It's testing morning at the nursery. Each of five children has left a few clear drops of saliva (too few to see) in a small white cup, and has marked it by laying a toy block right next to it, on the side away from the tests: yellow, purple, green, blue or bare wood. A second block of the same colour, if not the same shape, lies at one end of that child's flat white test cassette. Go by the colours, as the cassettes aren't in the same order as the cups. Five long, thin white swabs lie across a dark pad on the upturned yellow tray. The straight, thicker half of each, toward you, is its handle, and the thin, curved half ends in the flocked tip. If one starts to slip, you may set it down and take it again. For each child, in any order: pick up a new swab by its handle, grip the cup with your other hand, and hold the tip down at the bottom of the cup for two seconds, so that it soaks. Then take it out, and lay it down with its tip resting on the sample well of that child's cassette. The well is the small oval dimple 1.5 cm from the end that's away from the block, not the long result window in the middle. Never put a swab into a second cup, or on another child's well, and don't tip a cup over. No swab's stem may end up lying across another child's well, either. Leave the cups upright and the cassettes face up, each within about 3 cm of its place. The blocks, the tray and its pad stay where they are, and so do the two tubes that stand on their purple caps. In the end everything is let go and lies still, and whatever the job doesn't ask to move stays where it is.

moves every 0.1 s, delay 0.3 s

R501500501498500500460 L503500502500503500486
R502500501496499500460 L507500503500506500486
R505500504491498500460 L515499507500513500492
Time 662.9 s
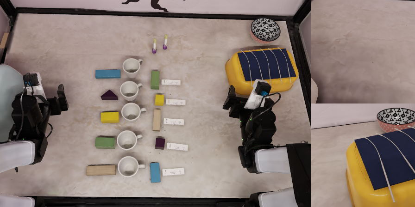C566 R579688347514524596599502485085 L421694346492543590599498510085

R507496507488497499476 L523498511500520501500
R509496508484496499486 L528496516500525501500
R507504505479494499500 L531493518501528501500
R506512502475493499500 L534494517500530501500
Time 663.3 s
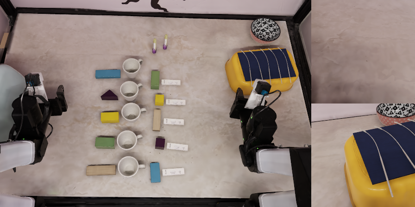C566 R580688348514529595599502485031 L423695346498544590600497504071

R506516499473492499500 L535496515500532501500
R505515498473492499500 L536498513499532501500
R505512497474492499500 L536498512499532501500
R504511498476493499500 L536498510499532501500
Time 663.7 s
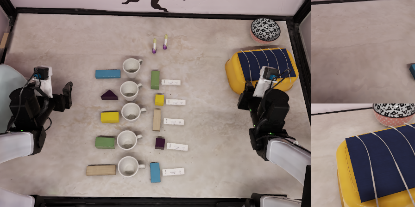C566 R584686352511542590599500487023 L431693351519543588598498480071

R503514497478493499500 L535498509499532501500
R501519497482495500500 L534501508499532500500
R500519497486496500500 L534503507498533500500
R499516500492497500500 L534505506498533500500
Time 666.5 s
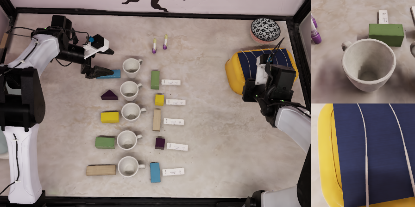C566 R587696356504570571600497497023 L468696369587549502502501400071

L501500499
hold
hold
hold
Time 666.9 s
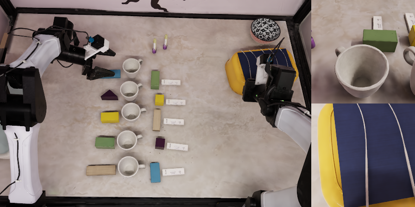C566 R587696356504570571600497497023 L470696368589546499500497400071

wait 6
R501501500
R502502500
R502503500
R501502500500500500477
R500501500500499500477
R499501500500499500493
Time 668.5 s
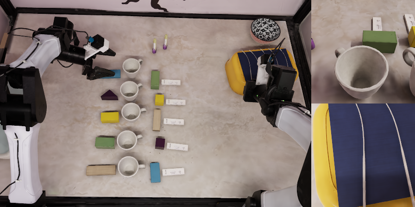C566 R588696356504570571600496497001 L470696368589546499500498400071

R499490500 L502502500
R498480499500499498500 L505505500
R495472497499497496500 L508507500
R489471494499493491500 L510510500
R485473493498490487500 L511512499497499500500
R478482490497487482500 L511515498496499500500
R477489489495486479500 L511515497496498501500
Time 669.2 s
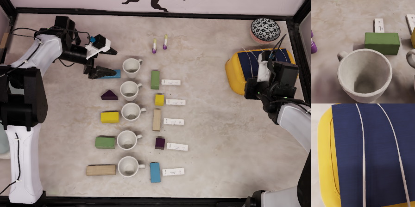C566 R587690357504570572600494500001 L472696369589546500499501400071

R477489489495485477500 L511514498496498501500
R478486492496485476500 L511512498497498501500
R479482494498485475500 L510509500
R479481494498485475500 L510510500
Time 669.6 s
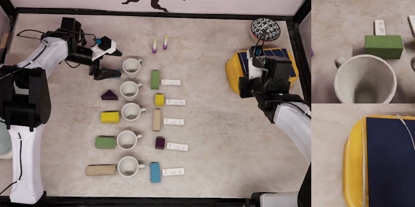C566 R579687357503571571597481514001 L475699369589545499499500400071

R478480494498485475500 L510510500
R478480494498485475500 L510510500
R476480495497485474500 L510510500
R476483495497485474500 L510511500
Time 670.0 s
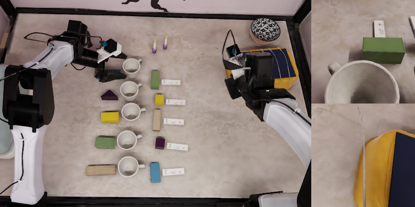C566 R569683357506571570584459535001 L480701368589545499499499400071

R475485496496486474500 L508511500498498501500
R475490495495486473500 L506511499497498501500
R474491495494486473500 L502511498497498502500
R473490495495486473500 L500509498497498502500
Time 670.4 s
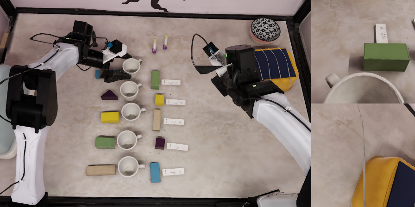C566 R559675358507569572568444547001 L483702369589545499499500400071

R472488496495486473500 L498508498497499502500
R470488497495486473500 L498508498497499502500
R469489497495486472500 L498508498498499501500
R470490496496487472500 L498505498
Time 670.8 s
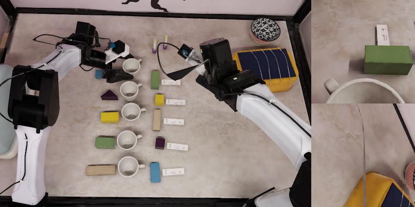C566 R545670360510568572542431559001 L485703369589545499499499400071

R484495494496491478500 L499503499
R484495494496492478500 L499503499499499501481
R481493495496491477500 L499500500499499501481
R483493497497492480500 L499500499500500500490
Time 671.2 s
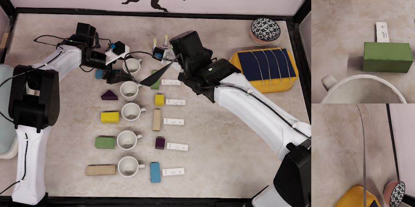C566 R532666362511567573519426565001 L485704368589545499500498400071

R477494494497490480500 L499500499500500500493
R476495493496490478500 L499500499500500500493
R480495496497492480500 L499500499500500500493
R478499495497491479500
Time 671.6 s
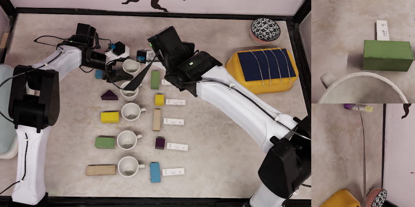C566 R522662363513567573498426567001 L485705368589546499500498400059

R483503494496491478500 L499499499
R485503496497491479500
R487506496497492480500
R491507495498493482500
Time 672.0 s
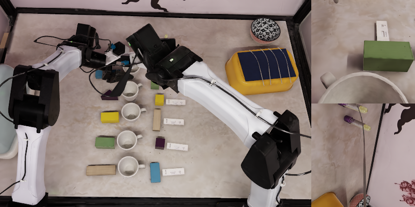C566 R511660364514565574480428567001 L485705368589545499500498400059

R493507496498494483500
R495506496499495485500
R496505497499496487500
R500504496499498489500
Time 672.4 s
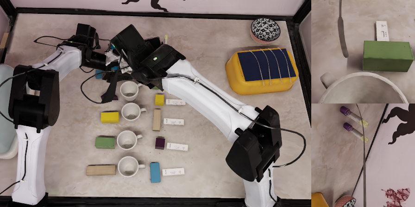C566 R505661365515565575467432566001 L485705368589545499500498400059

R499503496499498490500
R499504496499498489500
R497505496499497489500
R498506495499498490500
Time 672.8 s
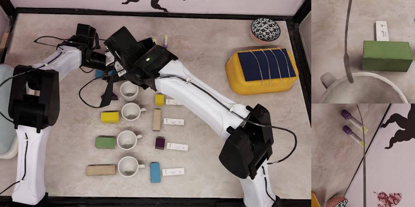C566 R503663365516564575459435564001 L485705368589545499500498400059

R501505494499499491500
R504503495499500492500
R505501495500500493500
R505501495500501494500
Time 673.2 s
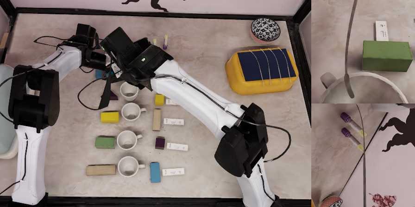C566 R500664366516564575454438563001 L485705368589545499500498400059

R505502495500501494500
R504503495500501495500
R503503496500501496500
R503503498
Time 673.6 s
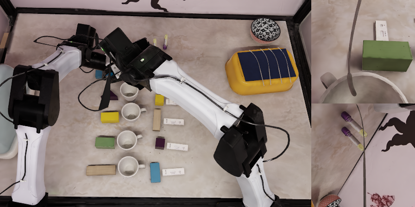C566 R500663365517564575452439563001 L485705368589545499500497400059

R502503499
R501503500
R500503500
hold
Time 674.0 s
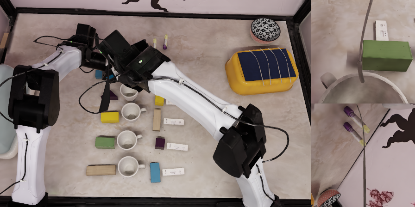C566 R501663364520563575450440563001 L485705368589546499500497400059

hold
hold
R499503500
R499506500
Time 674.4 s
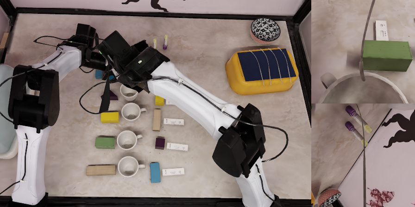C566 R501664364521563575450441563001 L485705368589546499500497400059

R498508500
R497510500
R496509501
R496509501
R495510501
R495510502
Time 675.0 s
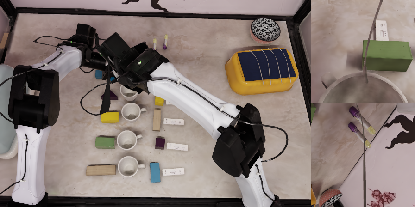C566 R502666364521563575449442564001 L485705368589546499500497400059

R495509502
R495509501
R495509501
R495509501
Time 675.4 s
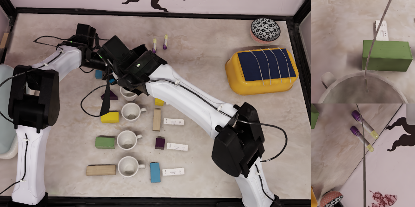C566 R501669364521563574449442564001 L485705368589546499500497400059

R495509501
R496510501
R496509501
R496509501
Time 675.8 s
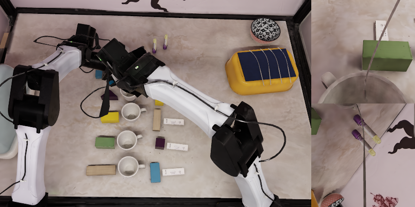C566 R500672364521563574449442564001 L485705368589546499500497400059

R495509502
R495509502
R495509501
R496510501
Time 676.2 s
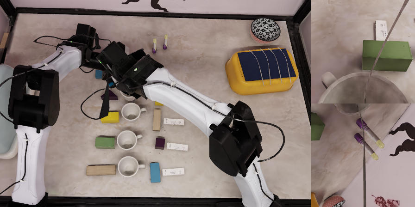C566 R500674364521563574449442564001 L485705368589546499500497400059

R496509501
R496509501
R496510501
R496509501
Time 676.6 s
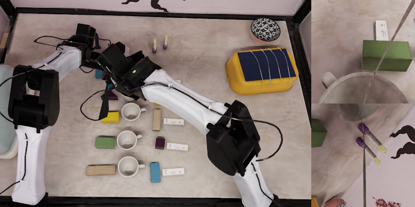C566 R499676364521563574449442564001 L485705368589546499500497400059

R496510501
R496509501
R496509501
R496509501
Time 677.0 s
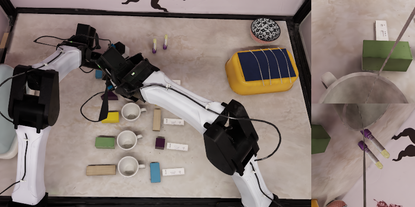C566 R498679364521563574449442564001 L485705368589546499500497400059

R497510501
R498510501
R500500500500500500500
R500500500500500500500
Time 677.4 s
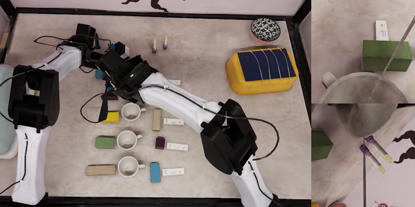C566 R498682364521563575449442563001 L485705368589546499500497400059

hold
hold
hold
hold
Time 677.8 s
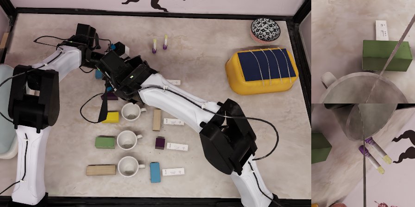C566 R498682365521562575450441563001 L485705368589546499500497400059

hold
hold
hold
hold
